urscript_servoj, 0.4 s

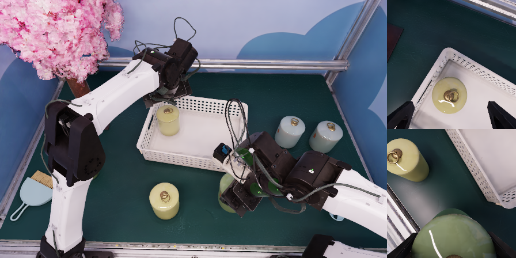R joints 50 58 50 -51 -1 -2, 161 -104 156, 29 39 -87, 79 -62 -1, 80. L joints -33 123 118 -62 -26 -51, 457 94 179, 54 17 -83, 38 -92 5, 93. Camera -104 -6 751, 60 1 -80, 2 -100 0
servoj([0.8724, 1.0182, 0.8810, -0.8887, -0.0190, -0.0296]) # right
rq_move(39) # right
servoj([-0.5737, 2.1465, 2.0675, -1.0887, -0.4521, -0.8894]) # left
rq_move(2) # left

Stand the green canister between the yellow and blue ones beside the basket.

servoj([0.8838, 1.0205, 0.6269, -0.5729, 0.0005, -0.0140]) # right
rq_move(149) # right
servoj([-0.5874, 2.2247, 1.9985, -1.0194, -0.5057, -0.9254]) # left
rq_move(1) # left
